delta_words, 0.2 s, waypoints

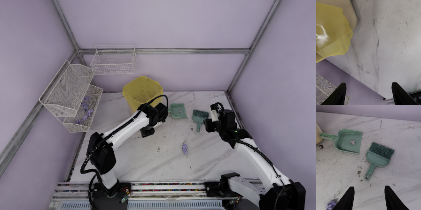R 303 715 456, -14 66 74, 98 0 19, 45. L -85 725 414, -31 90 30, 34 40 -85, 66. Camera 904, 0 78 63, 100 0 0

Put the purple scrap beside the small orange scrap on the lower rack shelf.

R right 0 tipaway 0 open 1 L right 40 down 10 near 13 ccw 8 tipright 6 open 1
